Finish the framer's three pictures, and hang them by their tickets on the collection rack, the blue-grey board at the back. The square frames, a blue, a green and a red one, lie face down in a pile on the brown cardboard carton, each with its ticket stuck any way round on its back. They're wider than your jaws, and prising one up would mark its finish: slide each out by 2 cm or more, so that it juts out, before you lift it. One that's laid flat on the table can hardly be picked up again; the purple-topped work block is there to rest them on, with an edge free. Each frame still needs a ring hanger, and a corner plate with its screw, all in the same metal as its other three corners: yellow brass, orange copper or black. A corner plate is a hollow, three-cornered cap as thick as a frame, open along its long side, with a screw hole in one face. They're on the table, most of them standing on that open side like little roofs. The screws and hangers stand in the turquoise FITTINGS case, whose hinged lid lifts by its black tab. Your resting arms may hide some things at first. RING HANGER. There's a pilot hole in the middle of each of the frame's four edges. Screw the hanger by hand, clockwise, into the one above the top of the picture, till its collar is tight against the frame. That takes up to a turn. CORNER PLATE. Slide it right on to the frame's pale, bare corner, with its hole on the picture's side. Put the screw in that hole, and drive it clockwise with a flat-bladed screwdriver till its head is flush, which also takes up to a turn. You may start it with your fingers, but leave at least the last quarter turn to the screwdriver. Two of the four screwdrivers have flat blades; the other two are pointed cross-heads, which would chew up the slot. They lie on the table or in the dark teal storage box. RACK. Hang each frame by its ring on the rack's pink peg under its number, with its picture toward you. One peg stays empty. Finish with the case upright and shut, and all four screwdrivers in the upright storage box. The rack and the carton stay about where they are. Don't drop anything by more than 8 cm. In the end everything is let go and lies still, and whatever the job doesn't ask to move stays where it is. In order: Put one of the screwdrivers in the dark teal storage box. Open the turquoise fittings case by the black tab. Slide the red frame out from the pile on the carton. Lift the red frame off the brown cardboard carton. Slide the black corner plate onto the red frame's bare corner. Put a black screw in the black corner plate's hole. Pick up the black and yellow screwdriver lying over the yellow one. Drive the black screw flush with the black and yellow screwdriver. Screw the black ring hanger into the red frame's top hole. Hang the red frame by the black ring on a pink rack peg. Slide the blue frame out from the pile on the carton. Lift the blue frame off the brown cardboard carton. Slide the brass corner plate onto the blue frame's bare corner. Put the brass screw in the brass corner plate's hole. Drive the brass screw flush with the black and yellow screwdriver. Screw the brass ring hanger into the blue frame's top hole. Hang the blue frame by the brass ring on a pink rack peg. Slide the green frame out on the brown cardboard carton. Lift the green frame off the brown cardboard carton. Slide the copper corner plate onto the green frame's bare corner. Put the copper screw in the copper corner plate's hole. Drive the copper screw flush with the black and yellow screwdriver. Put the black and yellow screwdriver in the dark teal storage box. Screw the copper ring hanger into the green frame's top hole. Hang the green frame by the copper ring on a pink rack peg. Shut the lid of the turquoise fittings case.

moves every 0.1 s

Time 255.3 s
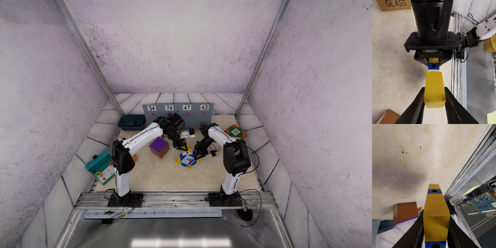C549 R515694343449578464513465407030 L502674349558578477511465407030

L503507501
L503507501
L503507501
L503507501
L503507502
L502505502
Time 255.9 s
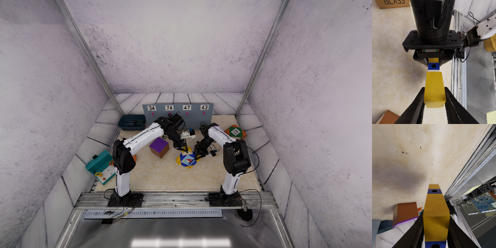C549 R515694343449578464513465407030 L503676349557579476511464408030

L502502501
hold
L500498502
hold
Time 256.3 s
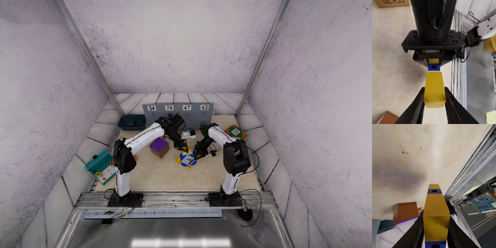C549 R515694343449578464513466407030 L503676349557579476511463408030

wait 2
L500502500
L500504499500500501500
L501507498499500501500
L501509498499500502500
L501509498
L501508498
L500508499
L500507499
L500507499
L500507499
L499506499
